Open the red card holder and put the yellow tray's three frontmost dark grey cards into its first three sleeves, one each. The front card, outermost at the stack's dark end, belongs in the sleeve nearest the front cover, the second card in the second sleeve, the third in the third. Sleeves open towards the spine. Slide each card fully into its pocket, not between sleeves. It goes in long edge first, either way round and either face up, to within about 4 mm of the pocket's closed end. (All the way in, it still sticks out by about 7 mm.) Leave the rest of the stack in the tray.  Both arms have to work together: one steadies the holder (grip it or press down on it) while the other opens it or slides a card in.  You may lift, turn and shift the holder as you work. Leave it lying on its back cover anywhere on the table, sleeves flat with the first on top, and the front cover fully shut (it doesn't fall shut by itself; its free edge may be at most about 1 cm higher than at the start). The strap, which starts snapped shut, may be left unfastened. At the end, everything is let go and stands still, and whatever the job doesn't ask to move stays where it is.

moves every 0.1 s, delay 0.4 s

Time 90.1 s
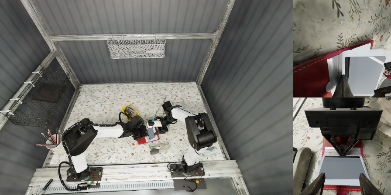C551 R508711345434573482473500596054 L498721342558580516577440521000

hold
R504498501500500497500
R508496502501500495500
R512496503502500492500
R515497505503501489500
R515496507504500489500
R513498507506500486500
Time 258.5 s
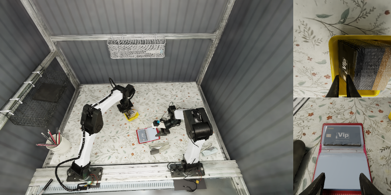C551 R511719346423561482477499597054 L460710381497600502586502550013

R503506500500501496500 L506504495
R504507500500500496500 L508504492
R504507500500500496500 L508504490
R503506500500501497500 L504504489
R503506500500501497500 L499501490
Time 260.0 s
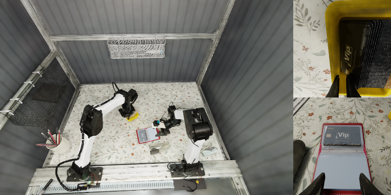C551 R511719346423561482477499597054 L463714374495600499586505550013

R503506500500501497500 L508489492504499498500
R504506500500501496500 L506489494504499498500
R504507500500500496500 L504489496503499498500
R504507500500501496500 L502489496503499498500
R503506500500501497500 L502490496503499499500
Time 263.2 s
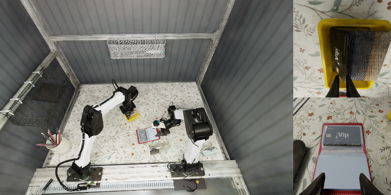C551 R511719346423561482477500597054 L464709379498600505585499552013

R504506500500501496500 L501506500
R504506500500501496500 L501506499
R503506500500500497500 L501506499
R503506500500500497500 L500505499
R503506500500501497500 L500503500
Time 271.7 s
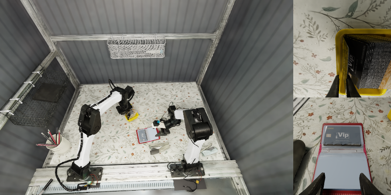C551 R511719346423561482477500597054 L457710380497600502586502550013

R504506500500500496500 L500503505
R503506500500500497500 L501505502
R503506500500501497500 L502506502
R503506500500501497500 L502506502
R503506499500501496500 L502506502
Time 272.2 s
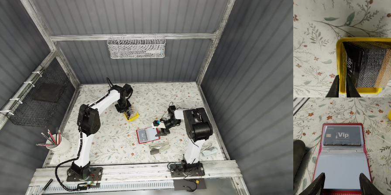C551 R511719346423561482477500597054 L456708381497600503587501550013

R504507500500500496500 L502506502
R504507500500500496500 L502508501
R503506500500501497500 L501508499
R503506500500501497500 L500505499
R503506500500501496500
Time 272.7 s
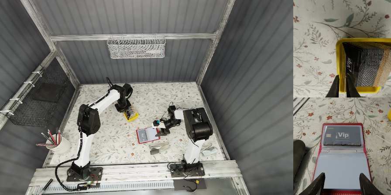C551 R511719346423561482477500597054 L456708382498600504587500550013

R503507500500501496500
R503506500500500496500
R503506500500500497500 L500499499
R503506500500500497500 L499498499
R503506500500501496500 L499498499501500500495
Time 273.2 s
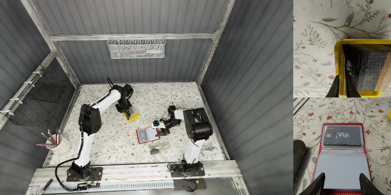C551 R511719346423561482477500597054 L456710382497600502587502550013

R503506500500501496500 L498498499501500500495
R503506500500501496500 L498498498500500500490
R503506500500500497500 L498498498500500500494
R503506500500500497500 L499498499
R503506500500501496500 L499498499
R503506500500501496500 L499499499
R503506500500501496500 L499499499
R503506500500500497500 L499498500
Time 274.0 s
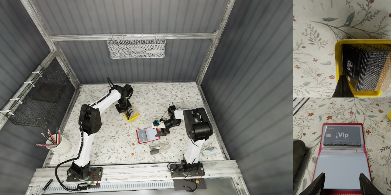C551 R511719346423561482477500597054 L456710382497600501587502550000

R503506500500500497500 L499497500
R503506500500501497500 L499497500
R503506500500501496500 L499494500
R504507499500501496500 L499489500
R504506500500501496500 L499472500
R503506500500500497500 L500454500
R503506500500500497500 L500458500
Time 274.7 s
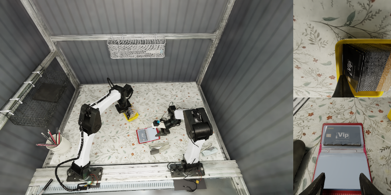C551 R511719346423561482477500597054 L456710382497600501587502549000

R503506500500501496500 L498476498
R503506499500501496500 L495498492496500503500
R503506500500501496500 L497502494497500502500
R503506500500500497500 L499502498
R503506500500500497500 L499502499
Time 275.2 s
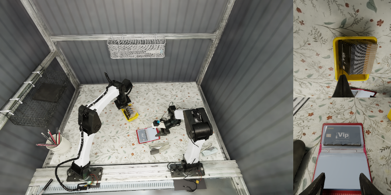C551 R511719346423561482477500597054 L457698383499600505587498550000

R503506499500501496500 L499502499
R503506500500501496500
R503506499500501496500
R503506500500500497500
R503506499500500497500
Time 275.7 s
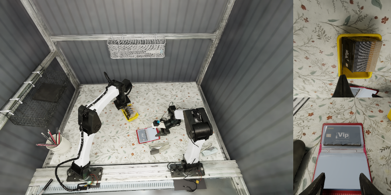C551 R511719346423561482477500597054 L456698382498600503587501550000

R503506500500501496500
R503506500500501496500
R503506500500501496500
R503506500500500497500
R503506500500500497500
R503506500500501497500 L504492494502502493500
R503506500500501496500 L509483487505504486500
R504507499500501496500 L517478479509505479500
R504507500500500496500 L525472477513506473500
R503506500500500497500 L533475479516506470500
R503506499500501497500 L538480482518506468500
R503506500500501496500 L542485483518507467500
R503506500500501496500 L544486483518507466500
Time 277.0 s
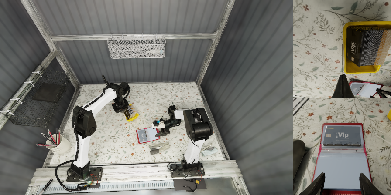C551 R511719346423561482477500597054 L455698371510599502587490548000

R503506500500500496500 L545484485518507466500
R503506500500500497500 L545482486519506465500
R503506500500501497500 L545481487519506465500
R503506500500501496500 L545482485518507465500
R503506500500501496500 L545481487518507464500
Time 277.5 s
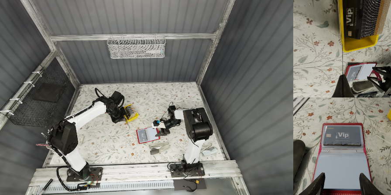C551 R511719346423561482477500597054 L461700357536593511584463541000

R503506500500500496500 L546480487519507463500
R503506500500500497500 L546479488520507462500
R503506500500501497500 L546477489520507462500
R503506500500501496500 L545477495520506463500
R503506499500501496500 L543477502520506466500
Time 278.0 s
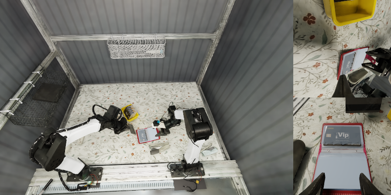C551 R511719346423561482477500597054 L470707345562577518570436531000

R503506499500500496500 L542479502518507470500
R503506499501500497500 L531477502514506477500
R503506499500500497500 L521475502511504483500
R503506499501500497500 L515480503509503488500
R502506499501500497500 L516485503508504490500
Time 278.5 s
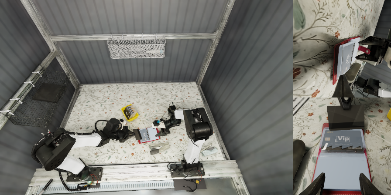C551 R512719347423561482477500597054 L480713339582552524549415519000

R502506499501500497500 L515490503507504491500
R503506499500500497500 L514490502507503492500
R503506499501500497500 L513492502506503493500
R502506499501500497500 L511494501506503494500
R502506499500500497500 L512495502505502495500
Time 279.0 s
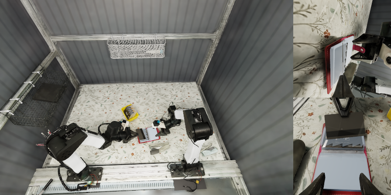C551 R512719347423561482477500597054 L483714340586545525542411515000

R503506499500500497500 L512497501505502496500
R503506499501500497500 L512497501504502497500
R502506499501500497500 L510496501504502497500
R502506499500500497500 L508496501503502498500
R503506499500500497500 L508495501503502498500
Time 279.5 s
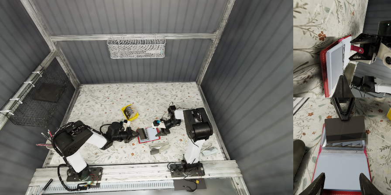C551 R512719347423561482477500597054 L485715340588540525539409512000

R503506499501500497500 L508494501503502498500
R502506499501500497500 L508494501503502497500
R502506499500500497500 L507493502503501497500
R503506499500500497500 L505493503503501497500
R503506499501500497500 L504493502503501498500
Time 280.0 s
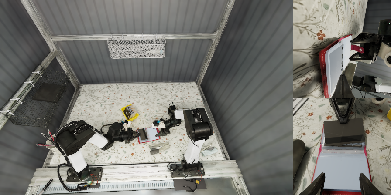C551 R512719347423561482477500597054 L486716340588541525539409512000

R502506499500500497500 L503492503503500497500
R502506499500500497500 L503491503503500497500
R503506499501500497500 L503492502503500498500
R502506499501500497500 L502493502
R502506499500500497500 L501495502
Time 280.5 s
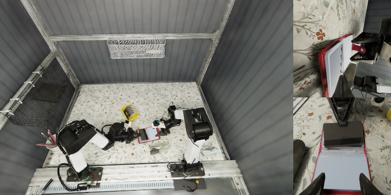C551 R512719347423561482477500597054 L487716340588540525539408511000

R502506499501500497500 L501495502
R503506499500500497500 L500496501
R503506499500500497500 L500497501
R502506499500500497500 L500497501
R502506499501500497500 L500497501
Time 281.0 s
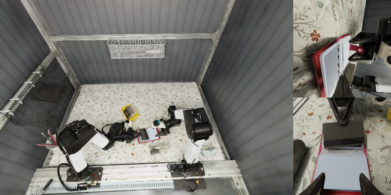C551 R512719347423561482477500597054 L487715340589539525538408510000

R503506499501500497500 L500497500
R503506499500500497500 L500497500
R502506499500500497500
R502506499501500497500
R503506499500500497500
R503506499500500497500
R502506499501500497500
R502506499501500497500 L503502500498504500500
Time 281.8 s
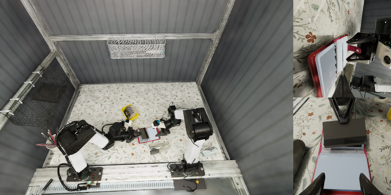C551 R512719347423561482477500597054 L488714341589538526537407509000

R503506499501500497500 L506502500496507499500
R502506499501500497500 L506502499496507499500
R502506499500500497500 L505507496495507501500
R503506499500500497500 L504515494494507503500
R503506499501500497500 L503517494493506503500
R502506499501500497500 L503517495494504503500
R502506499500500497500 L502518495494503503500
R503506499500500497500 L501516495495502503500
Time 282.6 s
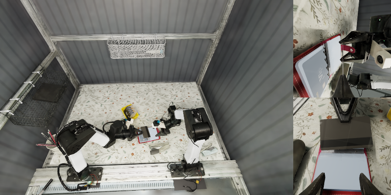C551 R512719347423561482477500597054 L491710342591535521534406506000

R503506499501500497500 L500515496495502502500
R502506499501500497500 L499513496495502502500
R503506499501500497500 L499513496496502502500
R503506499500500497500 L500512495496502502500
R502506499500500497500 L500511495496502502500
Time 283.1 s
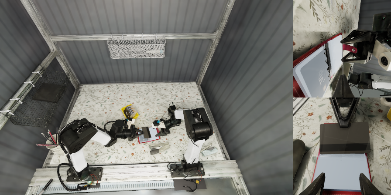C551 R512719347423561482477500597054 L492712342591536519535407506000

R502506499501500497500 L499509496496502502500
R502506499501500497500 L500505498497501501500
R503506499500500497500 L500503498
R503506499500500497500 L500503498
R502506499501500497500 L499503499
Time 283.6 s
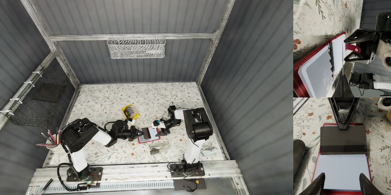C551 R512719347423561482477500597054 L492714341591537517536407508000

R502506499501500497500 L499502500
R503506499500500497500
R503506499500500497500
R502506499501500497500
R502506499500500497500
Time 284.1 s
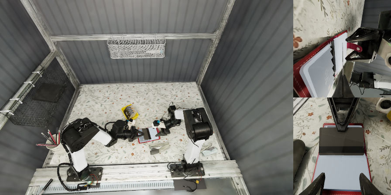C551 R512719347423561482477500597054 L492715341591538516537407509000

R503506499500500497500 L500502500
R503506499500500497500 L500503501
R503506499501500497500 L499504501
R502506499501500497500 L500502502
R502506499500500497500 L501500501
R503506499500500497500 L501499502
R503506499501500497500 L501500502
R502506499501500497500 L501501502
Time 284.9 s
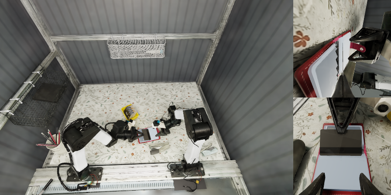C551 R512719347423561482477500597054 L492717340591539515538408511000

R502506499500500497500
R503506499500500497500 L500501502
R503506499501500497500 L500500502
R503506499501500497500 L500500503
R502506499500500497500 L500501503
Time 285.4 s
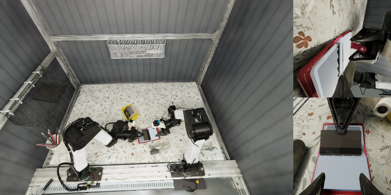C551 R512719347423561482477500597054 L492717340591538515537408511000

R502506499500500497500 L500500503
R503506499501500497500 L500500503
R503506499500500497500 L500500503
R502506499500500497500 L500500503
R502506499501500497500 L498499500
R503506499501500497500 L496499498500499501500
R503506499500500497500 L494497497
